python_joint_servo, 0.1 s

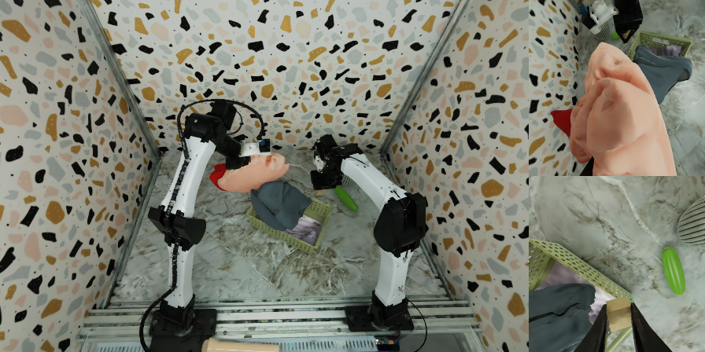R joints 18 115 106 -66 0 12, 420 -163 143, 24 8 -97, 13 -99 -5, 30. L joints -19 123 152 -92 25 71, 405 91 304, 24 -53 -81, -95 2 -30, 12. Camera -125 62 875, 64 -2 -77, -2 -100 0
right.servo_j([0.320, 2.008, 1.851, -1.159, 0.004, 0.202])
right.gripper.move(0.030)
left.servo_j([-0.333, 2.153, 2.655, -1.608, 0.429, 1.248])
left.gripper.move(0.012)

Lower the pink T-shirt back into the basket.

right.servo_j([0.267, 2.198, 2.100, -1.280, 0.049, 0.118])
right.gripper.move(0.000)
left.gripper.move(0.000)
